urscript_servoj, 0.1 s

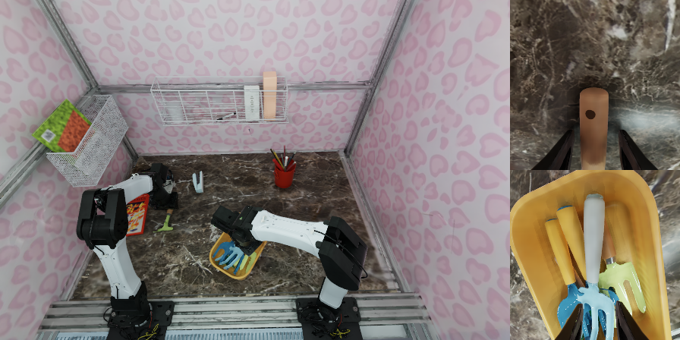R joints 61 95 71 -57 13 106, 195 -39 102, 28 3 -96, -69 -68 -23, 33. L joints -1 114 76 -43 0 -1, 398 298 19, 17 -1 -99, 1 -100 1, 42. Camera -152 -79 873, 66 0 -75, -2 -100 -2
servoj([1.0595, 1.6532, 1.2399, -0.9895, 0.2328, 1.8454]) # right
rq_move(167) # right
servoj([-0.0174, 1.9826, 1.3319, -0.7484, 0.0031, -0.0170]) # left
rq_move(146) # left

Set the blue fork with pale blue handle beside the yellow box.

rq_move(168) # right
servoj([-0.0168, 1.9637, 1.3437, -0.7988, -0.0019, -0.0159]) # left
rq_move(144) # left
